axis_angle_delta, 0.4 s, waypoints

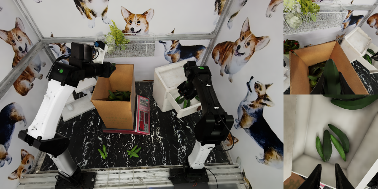R 370 -317 243, 23 -4 -97, -79 -60 -16, 28. L 406 85 445, 73 -46 -51, -42 -88 19, 24. Camera -122 -47 854, 65 -2 -76, -4 -100 -1

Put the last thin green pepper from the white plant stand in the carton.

right position: 0.0 0.0 0.0; rotation: -0.97 0.02 -0.23 0.1; gripper: 2.8
left position: 0.1 0.0 -0.5; rotation: 0.25 0.92 0.30 1.1; gripper: 2.1
